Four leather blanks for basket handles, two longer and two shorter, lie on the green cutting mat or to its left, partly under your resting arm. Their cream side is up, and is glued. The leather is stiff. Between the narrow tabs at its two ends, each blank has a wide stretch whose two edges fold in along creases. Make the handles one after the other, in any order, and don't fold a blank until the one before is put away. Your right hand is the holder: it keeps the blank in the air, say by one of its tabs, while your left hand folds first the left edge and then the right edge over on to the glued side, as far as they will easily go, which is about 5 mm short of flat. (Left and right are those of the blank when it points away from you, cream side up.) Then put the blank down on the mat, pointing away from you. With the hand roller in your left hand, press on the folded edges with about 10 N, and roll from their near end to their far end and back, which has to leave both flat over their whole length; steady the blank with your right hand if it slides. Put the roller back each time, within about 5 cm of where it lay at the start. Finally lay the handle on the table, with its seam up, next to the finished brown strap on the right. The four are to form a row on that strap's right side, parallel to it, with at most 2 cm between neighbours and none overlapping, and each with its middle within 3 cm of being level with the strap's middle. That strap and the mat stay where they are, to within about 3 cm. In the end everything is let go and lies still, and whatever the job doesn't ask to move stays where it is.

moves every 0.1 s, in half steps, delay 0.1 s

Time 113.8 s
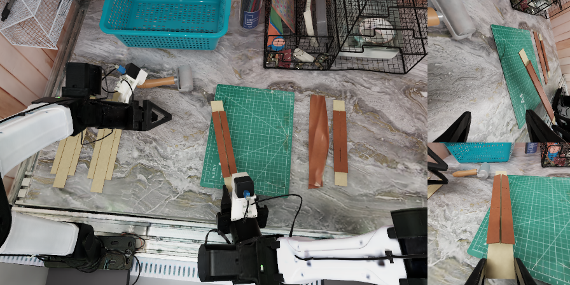C569 R509667287484544588599510513029 L467664333576561522564436457064

R515572485506508479490 L503488564571568506500
R519568492504504482490 L501488562571568506500
R518550494505502486490 L501490562569568506500
R516542495505500486490 L503492562569568506500
R516534495503498484490 L504494566567566504500
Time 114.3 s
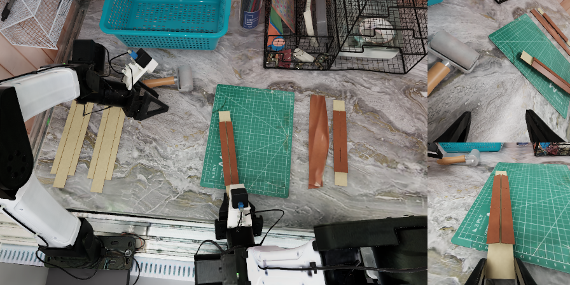C569 R510678286490544590600505508029 L465668346576563514545464418064

R514528495503496484490 L502496568565564505500
R514522495503496484490 L498498576556554503500
R516520495502496482490 L499500582548544500500
R516518495502496482490 L499500578536530497500
R518518494502496482490 L498500570526520496500
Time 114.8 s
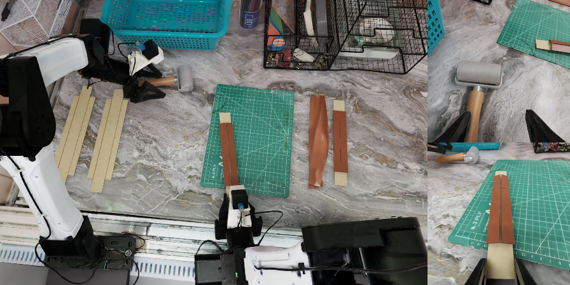C569 R510679286490543590599506508029 L463672361576564509518493402064

R518518494502496482490 L502494544518512494500
R518518494502496480490 L506486526513508493500
R516516495502496482490 L509482511509504493500
R512512495501498486490 L509480511507504493500
R508508495497498490490 L509480513507502493500
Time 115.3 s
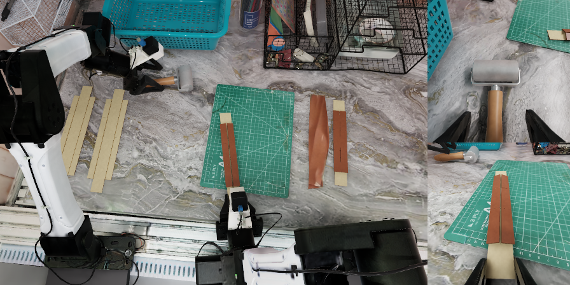C569 R511681285491541591600501509029 L462674365576565509514497401064

R506506497497500494490 L509480513507502493500
R502504498 L509482513507502493500
R500504498 L509484509507502493500
R498504498 L509488507505502494500
R496504498 L508490503503502494500
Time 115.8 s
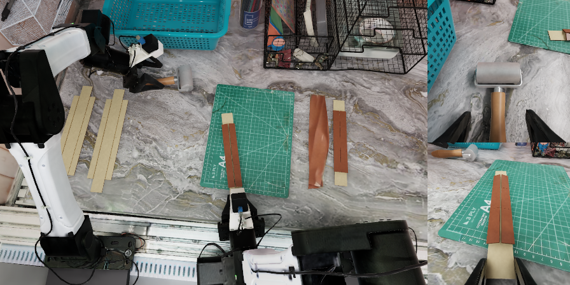C569 R512681285492541591600498509029 L463672367577563510514499401064

R496504498 L506494503
R496504498 L504496502
R496504498
R496504498
R496504498
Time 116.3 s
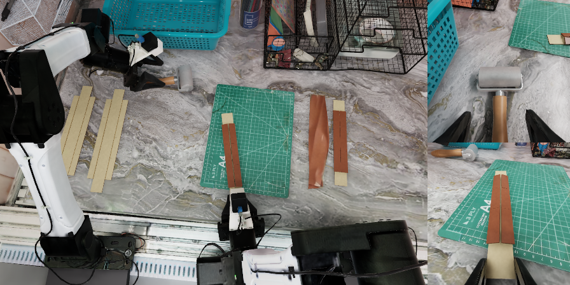C569 R512681285492541591600498509029 L463671367578562510513500401064

R498504498
R498504498
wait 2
L514506505502500500500
L529512512506500499500
L535528509502500500500
L538546499498502500500
L525556490492500501500
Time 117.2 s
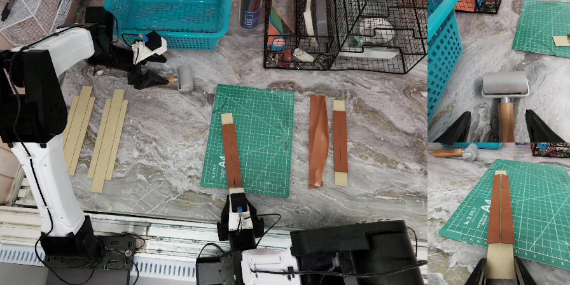C569 R512681285492542591600498509029 L467672369579561512511505401064

L509556487490498501500
L501542490492498503500
L499532492494498503500
L499524492
L499524490494498503500
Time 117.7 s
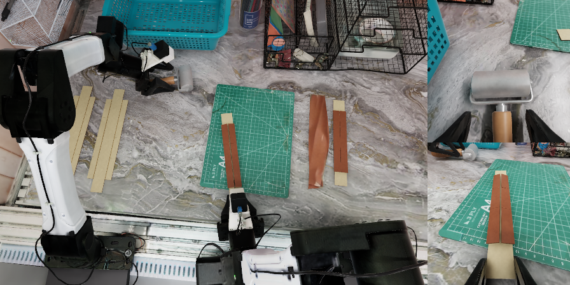C569 R512681285492542591600498509029 L469679368579561510511502401064

L499522488494498503500
L499520488494498503500
L499518488494498503500
L499516490494498503500
L499516490492498503460
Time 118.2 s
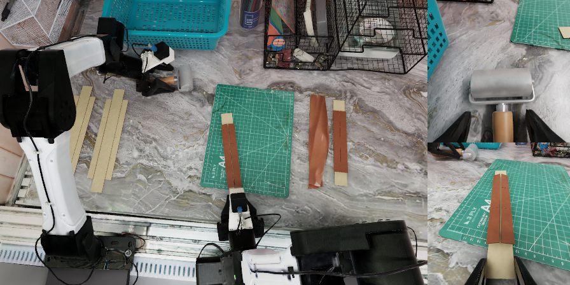C569 R512681285492542591600498509029 L469680368579561510511503401064

L499516488492498503460
L499514490492498503460
L499510492496498502475
L500508496496498502478
L500508496496498502478
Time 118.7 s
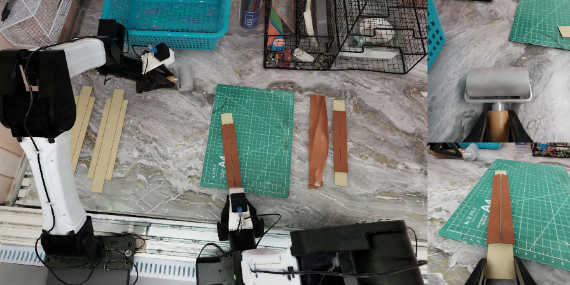C569 R512681285492542591600498509029 L469680368579561509511501401022

L499508494496498502478
L495494488486496505490
L491480483475492510490
L490446505471478518490
L488416527472468528490
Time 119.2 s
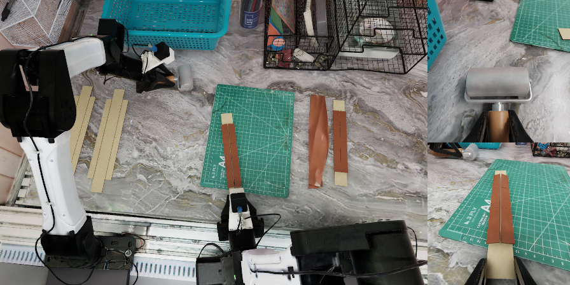C569 R512681285492542591600498509029 L469680368577563508514495401022

L505410484461456539490
L521406436456446546490
L533410391448440549490
L543414374444438549490
L542422384448436549490
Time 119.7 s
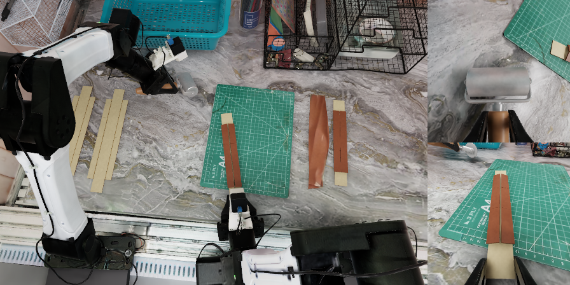C569 R512681285492542591600498509029 L474672352552585499545472415022

L535432387448432549490
L530436385448430551490
L530436381446430551490
L534430385448430551490
L541420390450432550490
